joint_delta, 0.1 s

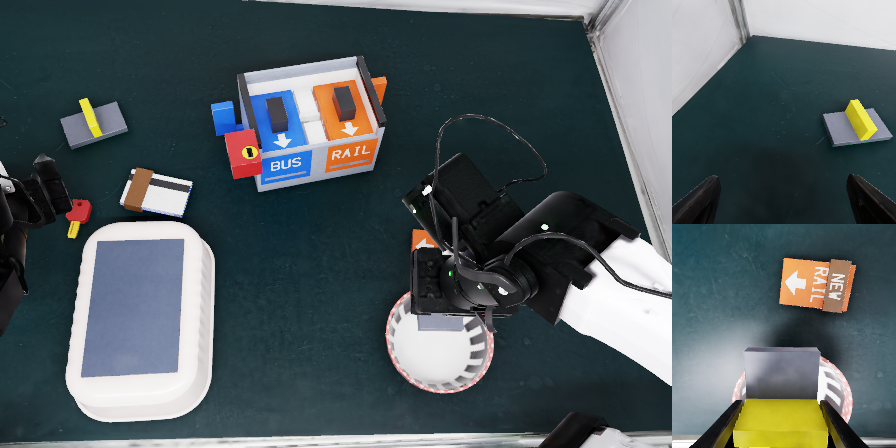R joints 36 71 53 -61 8 38, 201 -183 121, 23 0 -97, -4 -100 -1, 52. L joints -2 91 22 42 -18 -6, 381 345 82, 86 29 -42, 30 -95 -4, 89. Camera 1 2 714, 43 -10 -90, -5 -99 9

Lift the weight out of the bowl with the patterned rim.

R455579590492513513459
